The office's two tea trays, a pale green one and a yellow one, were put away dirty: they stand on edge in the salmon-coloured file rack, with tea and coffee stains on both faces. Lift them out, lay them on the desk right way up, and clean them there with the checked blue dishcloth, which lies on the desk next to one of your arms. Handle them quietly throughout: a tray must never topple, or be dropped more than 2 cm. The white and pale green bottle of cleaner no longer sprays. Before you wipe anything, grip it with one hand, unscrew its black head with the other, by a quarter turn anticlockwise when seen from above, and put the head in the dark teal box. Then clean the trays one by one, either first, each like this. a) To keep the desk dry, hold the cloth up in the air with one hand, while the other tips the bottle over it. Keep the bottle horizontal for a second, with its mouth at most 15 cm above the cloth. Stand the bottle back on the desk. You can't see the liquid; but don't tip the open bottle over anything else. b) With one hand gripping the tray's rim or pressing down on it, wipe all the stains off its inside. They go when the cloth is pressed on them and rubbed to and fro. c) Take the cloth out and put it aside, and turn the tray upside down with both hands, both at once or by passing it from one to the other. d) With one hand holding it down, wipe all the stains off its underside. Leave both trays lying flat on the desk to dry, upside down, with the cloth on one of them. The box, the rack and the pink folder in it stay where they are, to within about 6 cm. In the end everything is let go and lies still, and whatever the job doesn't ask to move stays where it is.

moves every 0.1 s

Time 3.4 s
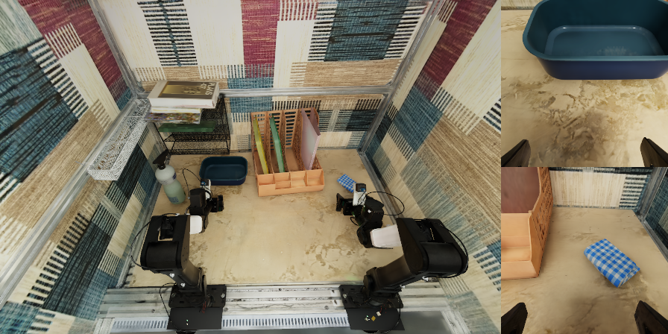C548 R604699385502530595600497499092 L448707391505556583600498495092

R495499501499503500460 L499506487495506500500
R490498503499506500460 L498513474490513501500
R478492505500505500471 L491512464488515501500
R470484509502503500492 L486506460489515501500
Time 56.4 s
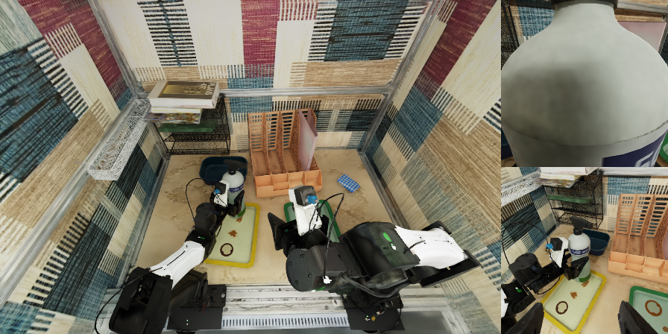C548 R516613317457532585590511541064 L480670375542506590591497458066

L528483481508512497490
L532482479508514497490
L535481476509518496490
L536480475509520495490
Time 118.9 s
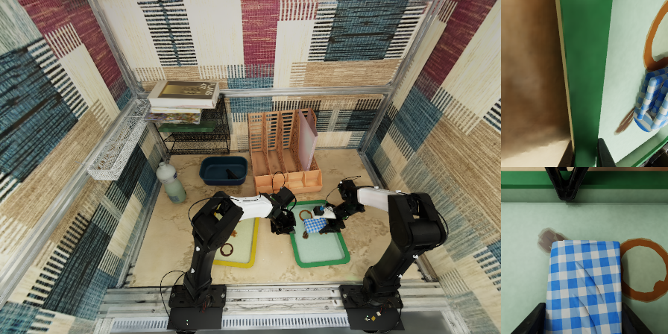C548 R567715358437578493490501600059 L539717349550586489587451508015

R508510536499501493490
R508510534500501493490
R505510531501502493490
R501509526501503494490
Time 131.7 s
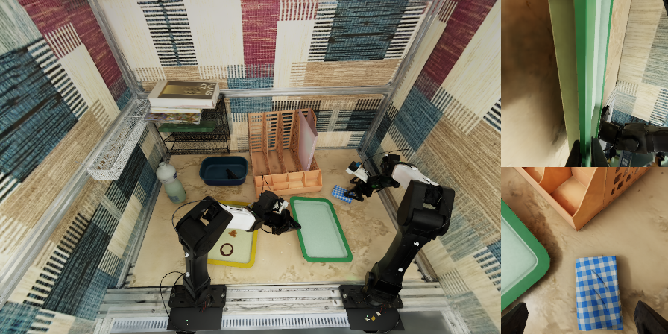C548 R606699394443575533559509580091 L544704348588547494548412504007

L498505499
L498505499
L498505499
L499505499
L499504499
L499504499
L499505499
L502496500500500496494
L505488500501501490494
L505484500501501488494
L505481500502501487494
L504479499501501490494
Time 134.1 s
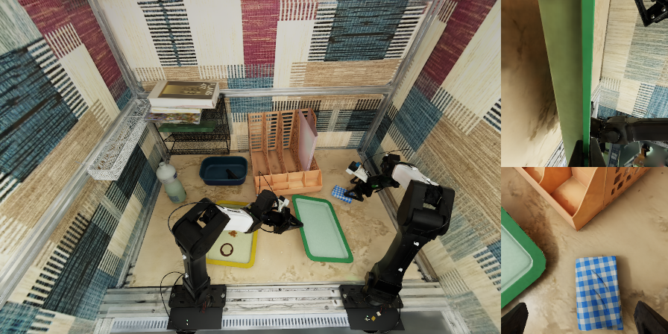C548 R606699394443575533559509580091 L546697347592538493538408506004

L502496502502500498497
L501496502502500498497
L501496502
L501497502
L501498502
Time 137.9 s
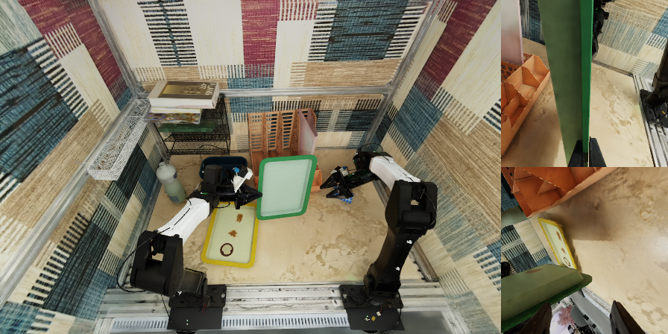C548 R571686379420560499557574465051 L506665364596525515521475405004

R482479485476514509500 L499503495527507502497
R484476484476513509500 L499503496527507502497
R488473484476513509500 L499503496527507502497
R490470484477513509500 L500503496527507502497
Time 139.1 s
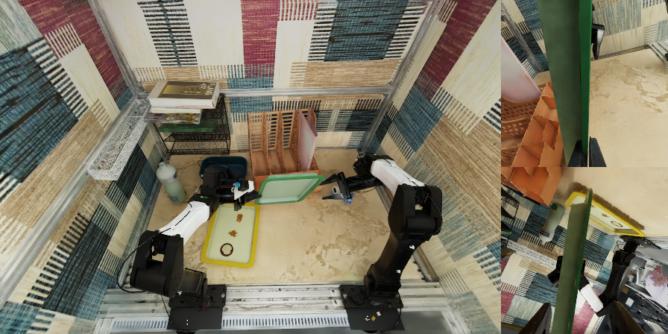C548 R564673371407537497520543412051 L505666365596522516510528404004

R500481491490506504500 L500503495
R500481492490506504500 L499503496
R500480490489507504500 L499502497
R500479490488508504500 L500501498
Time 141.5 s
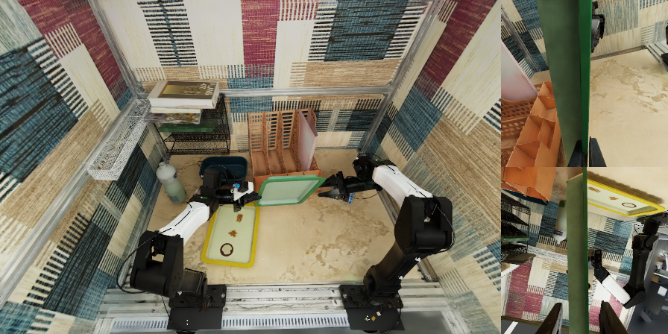C548 R559667368405532503506525403033 L505667364596522515509527404004

R483502503
R489502503503499499500
R491502503503499499500
R491502502503499499500
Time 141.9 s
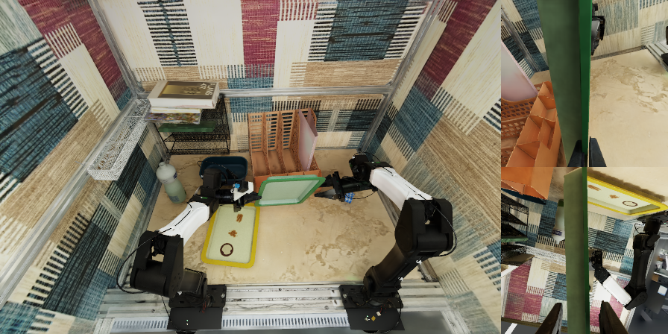C548 R556668368405532502506524403033 L505667364596522515509527404004

R488502500503499499500
R487502499503499499500
R489500500504499499500
R492500503504499499500
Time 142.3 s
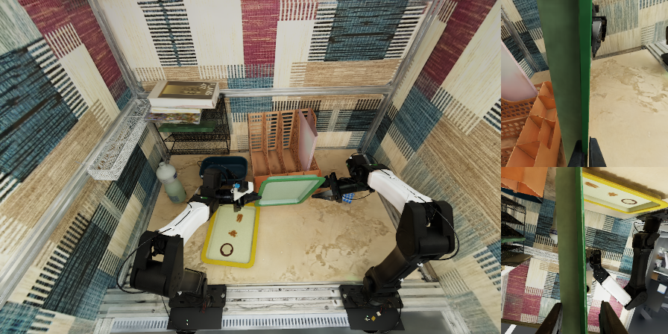C548 R553667367405531501507523403033 L505667364596522515509527404004

R495502503504500498500
R496502503504500498500
R496502502504499498500
R497502502504499498467
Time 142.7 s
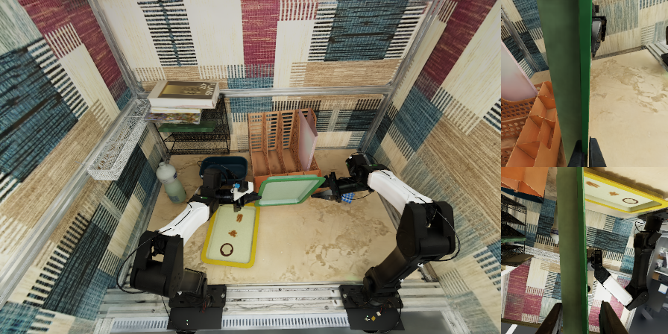C548 R553667367405531501506523403023 L505667364596522515509526404004

R497503502504499498467
R497503502504499498487
R498502501
R499502501
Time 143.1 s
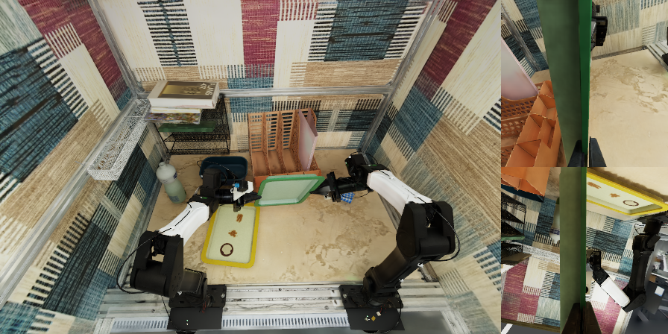C548 R552667368405531501507526404004 L505667364596522515509526404004

R499502501
R499502500
R500502500
hold
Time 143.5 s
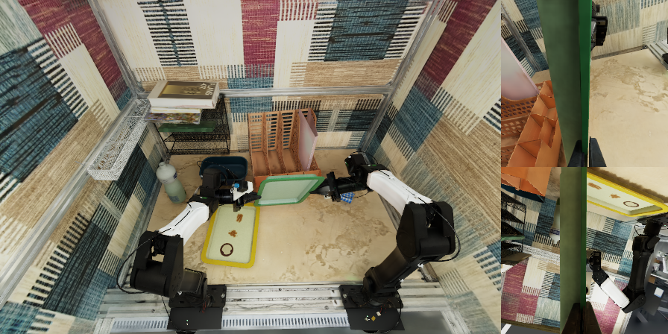C548 R552668368405532502507527404004 L505667364596522516509527404004

hold
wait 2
L500499500500500500540
L500499500500500500540
L500499500500500500533
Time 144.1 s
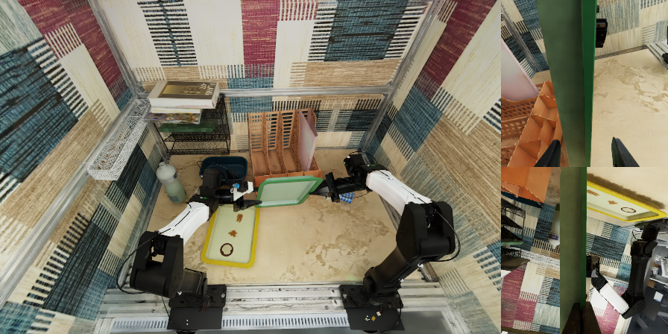C548 R552669368407535502508526404004 L505667364596522515509527404042

R501495500499500504497 L500500500500500500508
R500495500499500504497
R500495500499500504497
R500495499499500504497
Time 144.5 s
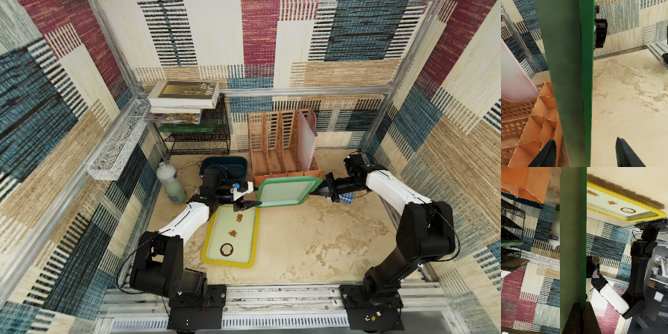C548 R552669368406535501508526404004 L505667364596522515509527404049

R500495500500500504497
R499496500 L491503492497503501500
R500497500 L482506483495506501500
R500498501 L472502483494503501500
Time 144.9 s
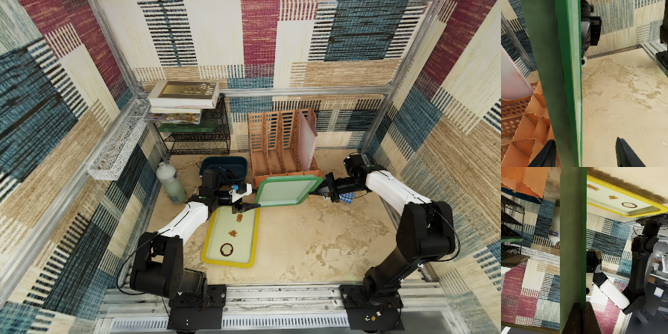C548 R551668367405533501508526404004 L504668362597523513507525404049

L464496489494499501500
R502499501507499499497 L468494497492493503500
R503498502514497498497 L475496503489489504500
R505497502521496497497 L485504501485486505500
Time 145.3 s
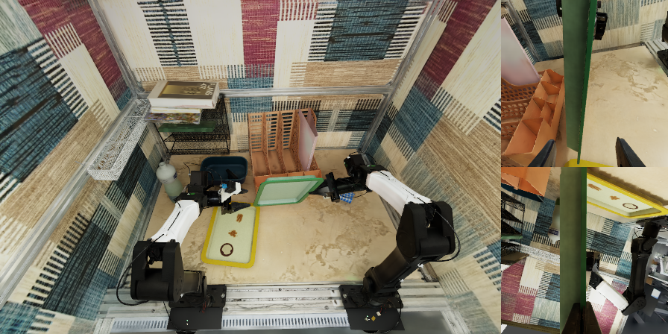C548 R552668368405532501509531405004 L494667361595526518513520403049

R507496502526496497497 L490510502482483507500
R509497499529496496497 L494516500479481508500
R511500497531496495497 L496523498476480508500
R515506493532496493497 L499527497475480509460
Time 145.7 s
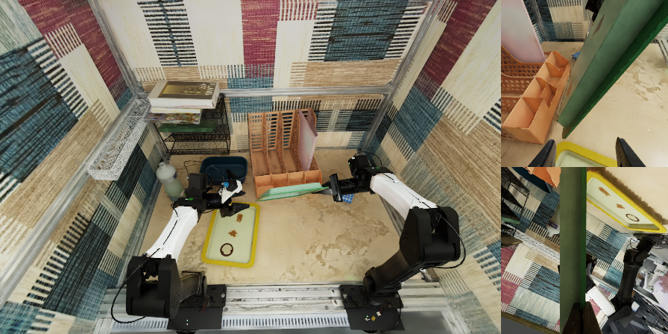C548 R554667366405532506512552416004 L492669360589536527527507404040

R518511491532496492497 L499526498476480509460
R523518485532497491497 L498525499477480509469
R525522482532497491497 L497526498476479509490
R527525479532497490497 L497528496475479509500
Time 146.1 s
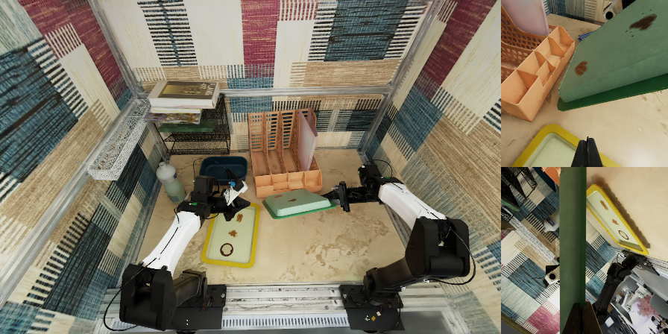C548 R561672361406533514515573433004 L494673358582547533541492409000

R527526479532497490497 L497528495475479509500
R527526480532497490497 L496528495476478510500
R525525481531497490497 L495528495476478510500
R522523485531497491497 L495527494477478510500
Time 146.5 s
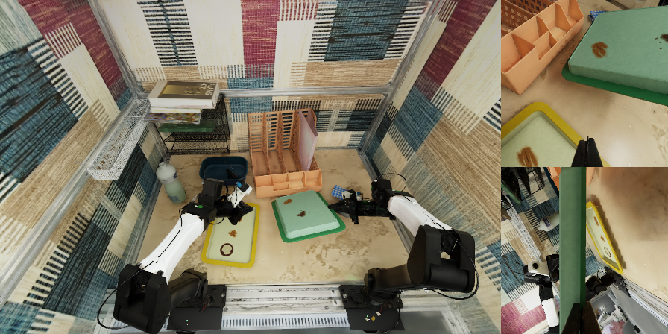C548 R570679355409533524520588456004 L496679356573560533555478420000

R520520488531496491497 L496525494477479510500
R517518491531496492497 L497523495478479510500
R515515494530496493497 L498521496478480510500
R513516496527496495497 L499519498478480510500
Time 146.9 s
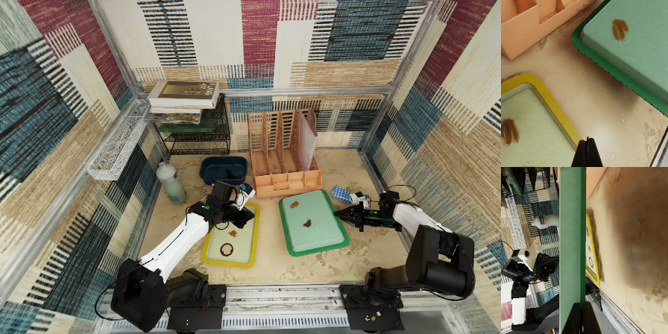C548 R576685353411532533527595482004 L497685352563572530568468434000

R513517498525496495497 L500518498479480510500
R511521500520497496497 L500519497479480511500
R509524500516498497497 L499520497479480511500
R505525501511499498497 L498518498481481511500
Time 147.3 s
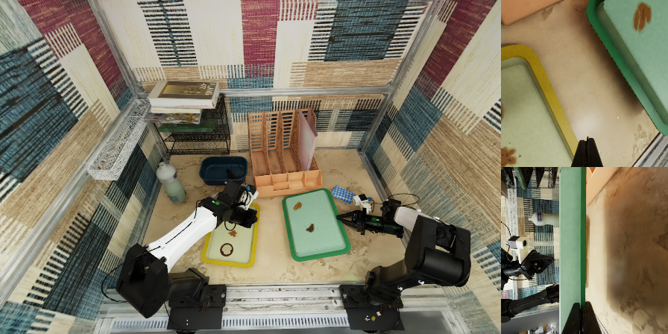C548 R580692353412528537530595499004 L500689350553582523579462452000

R504526502507499499497 L497516499484483510500
R502524501503499500497 L495511500489488508500
R501523501 L494507501493491506500
R500520499 L493505502496494504500
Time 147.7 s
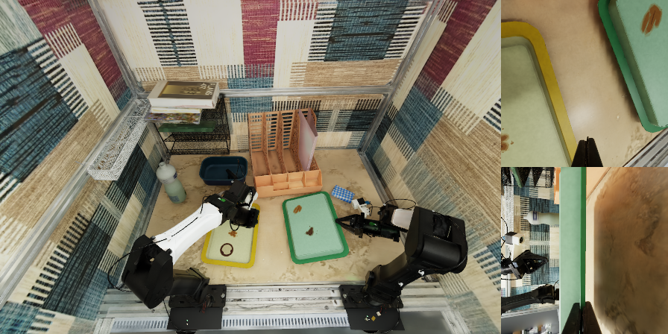C548 R581698353412528538530595502004 L500692349547586519585462463000

R499517499 L495504502498496504500
R500515499500500501497 L495503502498497504500
R500514499 L495503502498497504500
R499511498498500502497 L496503502499498503500
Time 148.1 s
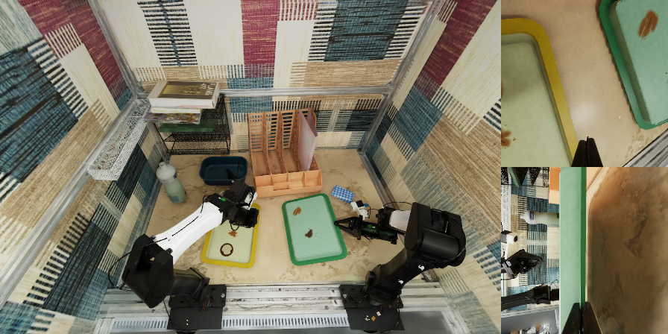C548 R581703353412527538531595503004 L499692349545587519586463466000

R498509497497500502497 L498502502
R498507497497500502497 L498502501
R498506498496500502497
R498506498496500501497
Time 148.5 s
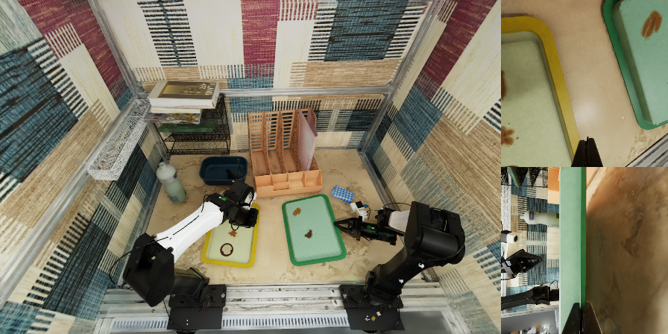C548 R581704353412527538530595503004 L499693350543588519587464467000

R497507498497500501497
R496508497497500500515
R496508498497499500515
R496508499497499499528
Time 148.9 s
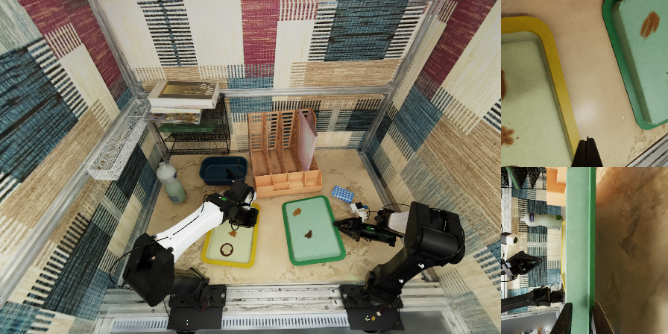C548 R581705353412526539529596502021 L499693350543588519587464467000

R495508498498499498517
R494510497497499497525
R494510496497499496517
R496511498498499495524
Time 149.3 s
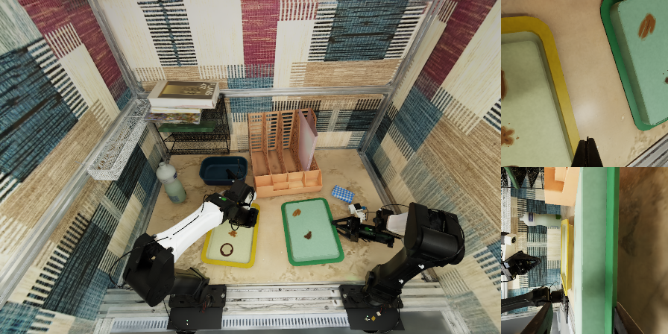C548 R579706352412526539529596501049 L499693350543588519587464467000

R497513499498499493516
R498513499498499493519
R499512499497499494511
R500510499498499495506
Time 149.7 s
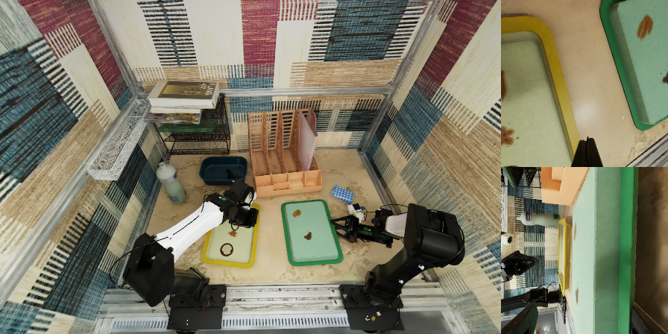C548 R579707352412528539531595501074 L499693350543588519587464467000

R500509498498499495500
R500509498497499495500
R499509498497499495500
R499508498498499496500
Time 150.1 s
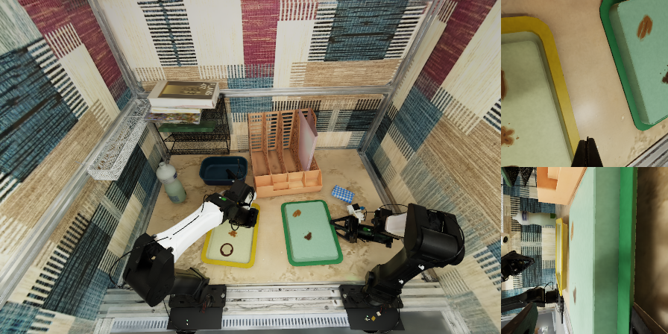C548 R579708352413530538533594501074 L499693350543588519587464467000

R500505498498499497500
R500503499
R500502499
hold
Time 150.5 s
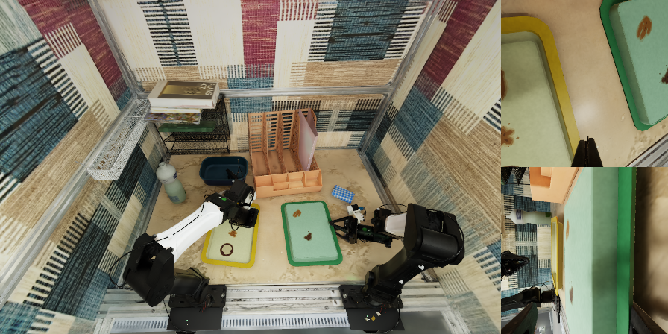C548 R579710352413533538535594500074 L499693350543588519587464467000

hold
hold
hold
hold
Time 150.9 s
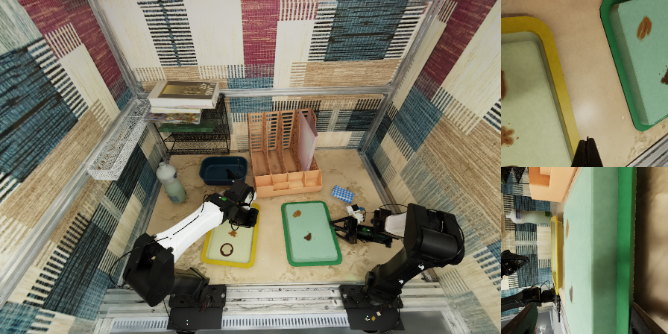C548 R579710352413533537535594499074 L499693350543588519587464467000

hold
hold
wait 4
R502502499499500496500
R504506498497501491500
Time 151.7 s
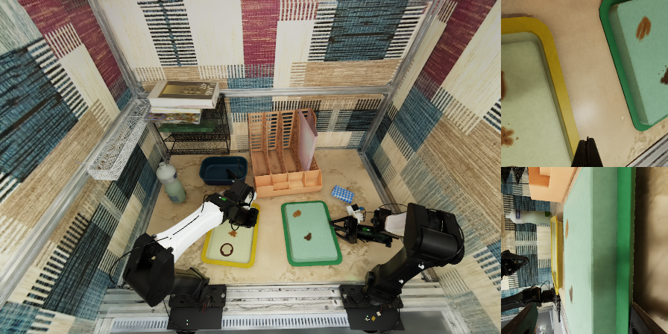C548 R579710352413534537536593499074 L499693350544588519587464467000

R507507498497501486500
R509505498498501482500
R511504498498501480500
R512504498498501479500
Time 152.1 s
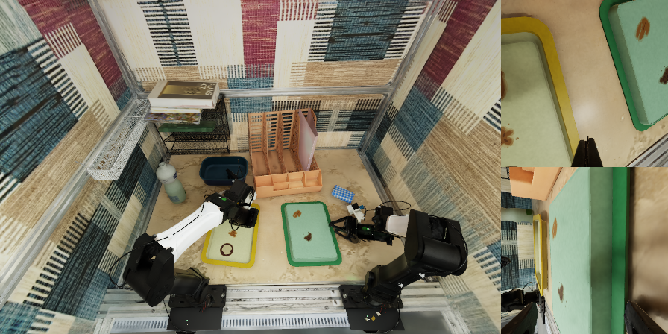C548 R581711352420547537550586500074 L499693350544588519587464467000

R513504498498501480500
R515505497498501480500
R513495492496499485500
R511484487495497490500
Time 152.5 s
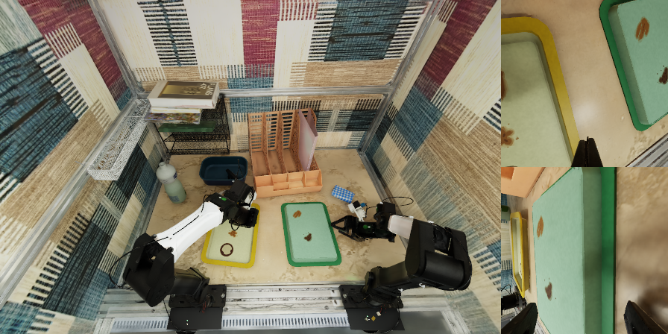C548 R583711351427558536562578499074 L499693350544588519587464467000

R513477497501494490500
R516476506507493490500
R520481516512491488500
R522485522515490486500
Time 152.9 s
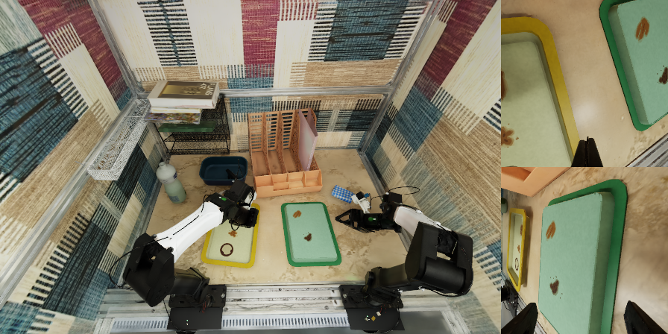C548 R588701356430562535570571512074 L499693350544588519587464467000

R521493526515487485500
R520498527514486485500
R519500528514484485517
R518500528515483484517
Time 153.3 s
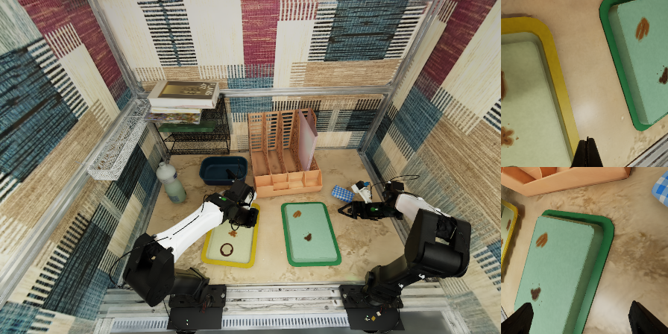C548 R593699365433565535574560530082 L499693350544588519587464467000

R518499529516483484510
R518499529516483484500
R517500530515482484500 L506501500498498501500
R516500531515482484500 L511503501496495501500
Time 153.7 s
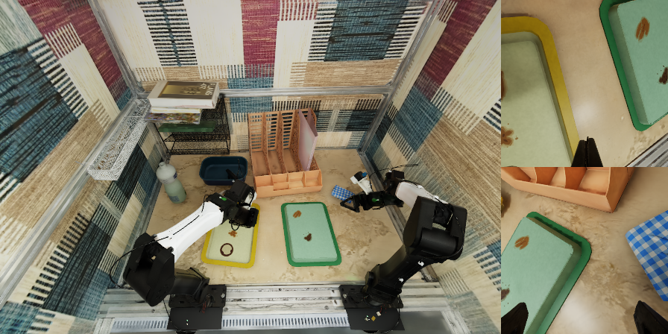C548 R599698377436568536574540555091 L500693349543588519587464468000

R515500529514483485500 L524506503492491503500
R515500526513485486500 L534508505489487505500
R512501519510488489500 L532507506490487505500
R510502516508489490500 L531508504490486506500
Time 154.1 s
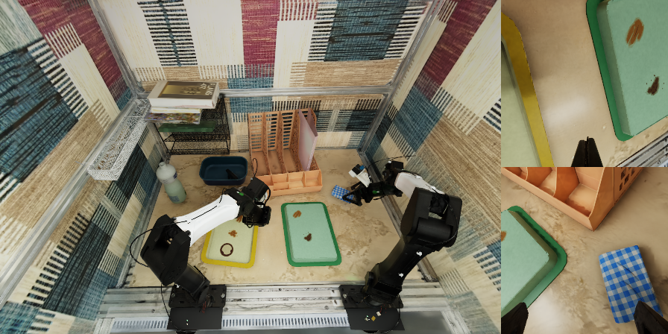C548 R603697386439570537568522570091 L511695350541591512590463477000

R509502515507490491500 L529509502490487506500
R510502517507490491500 L533510501489488507500
R508502513505493492500 L525510499491490507500
R508503510504494493500 L519510499492491507500
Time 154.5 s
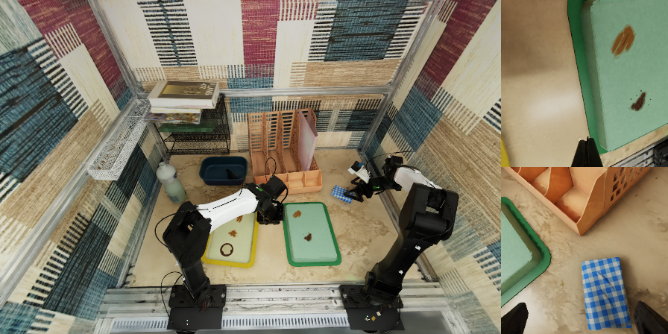C548 R605696392441571537563512577091 L523697352537592508592464487000

R506503508503495494500 L514509498492492507500
R507503508503495494500 L513508499493493507500
R506503507503496495500 L511509498494494507500
R505503505502497496500 L507508496495494506500
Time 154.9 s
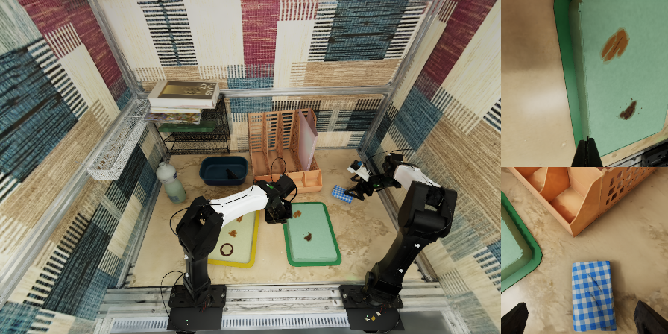C548 R606696395442572537558505581091 L530699352535594504594466494000

R505503504501498496500 L504508496495495506500
R505503505500498496500 L502507497496496506500
R504503504500499497500 L502507498496497506500
R504503504500499497500 L502507497496497506500
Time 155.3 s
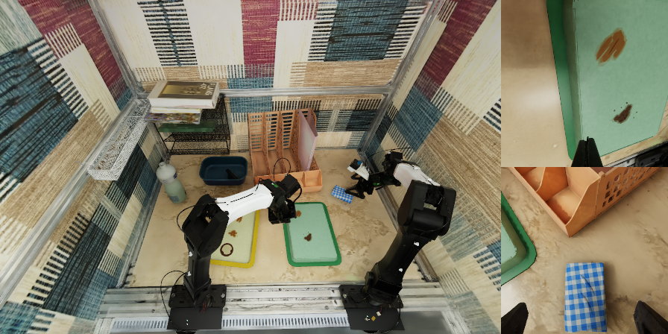C548 R607696397442572538556501583091 L533699353533594502594467498000

R504504502 L503507497496497506500
R504504502500499498500 L501507496497498505500
R503504501 L498507496497498505500
R503504500 L495506496498499505500
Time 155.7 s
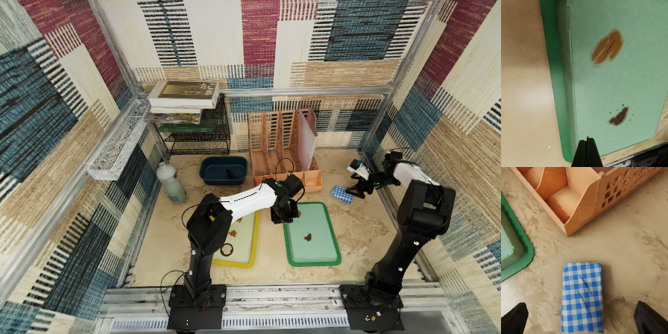C548 R607696397442573538554499584091 L535700353532595501595468500000

R503503500 L494506496498499505500
R503503500 L495506496498499505500
R503503500 L495506496499499505500
R502502500 L495505497499499504500
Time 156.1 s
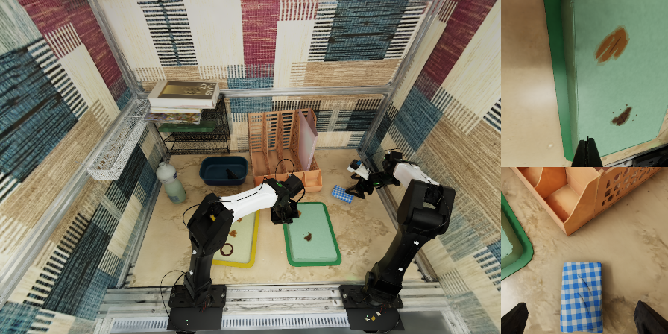C548 R607696397443573537554500584091 L534701352530595500595470501000

R502501500 L496503498
L497502500
L498501501
hold
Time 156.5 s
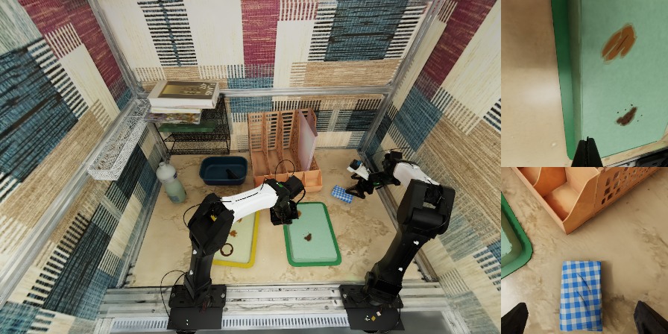C548 R608697398443573537554500584091 L533701351528596500596472502000

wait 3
R501509502501500499500
R502517505503500498500
R502531503
R501542498500500500500
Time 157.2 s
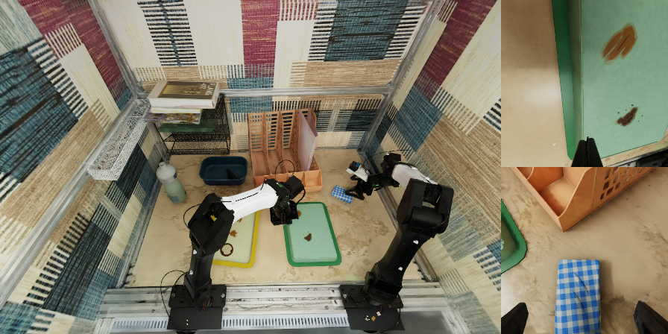C548 R608701398444574538554499584091 L533701351528596500596472502000

R500544496
R500540497499500500500
R499532499
R500526500
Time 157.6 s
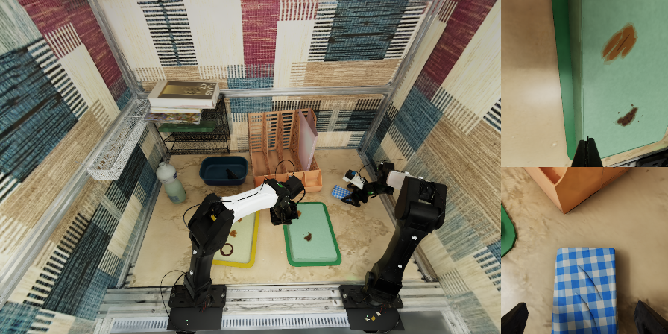C548 R607713396443574535554502584091 L533701351528596500596472502000

R500518500
R500511500
R500505499
R499504498
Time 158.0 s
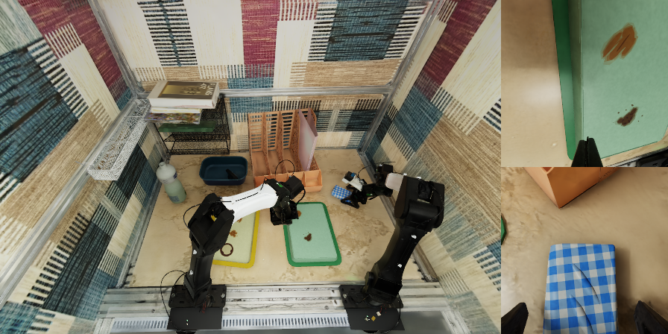C548 R608716397444574537554500584091 L533701351528596500596472502000

R499505497
R499505496
R499504497
R499502498
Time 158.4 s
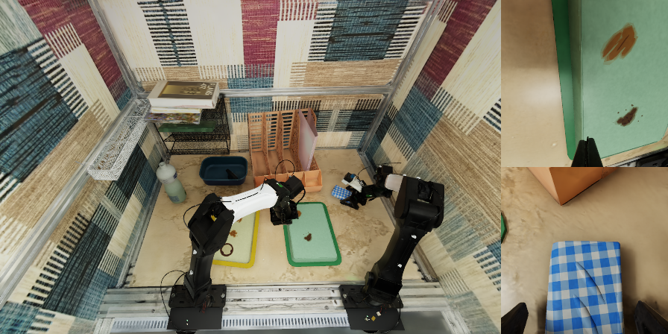C548 R607717396444574536554500584091 L533701351528596500596472502000

R500500500500500500460
R500499500500500500460
R500499500500500500460
R500499500500500500460
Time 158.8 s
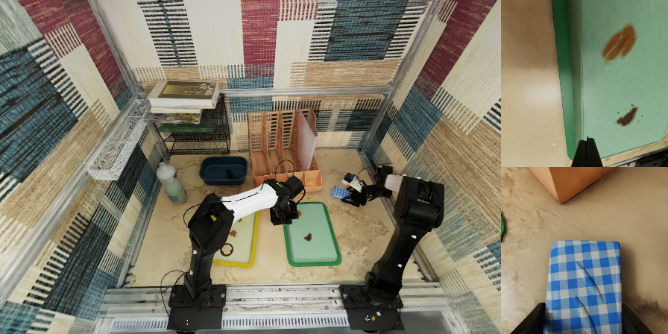C548 R607717396444574536554500584059 L533701351528596500596472502000

R500499500500500501460
R500499500500500501460
R498495498499500501490
R497492496498500501490
R495482491497498502490 L503505503502500498500
R493473486496497502490 L506510506503499496500
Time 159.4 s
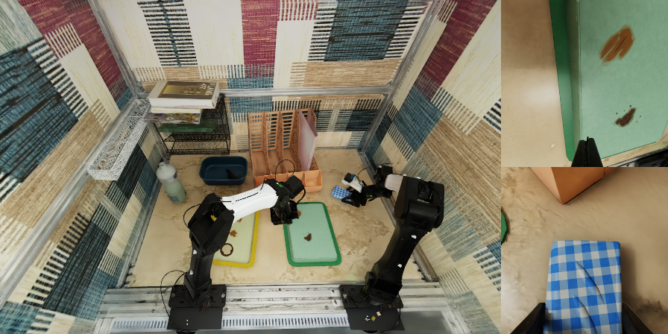C548 R607717395443575534554503584059 L534701352530595501595470501000

R487464479497493501490 L504519504502499497500
R483456477501489499490 L498529500
R475456476503485499490 L494533497
R467461475503483499490 L493533496499499502500
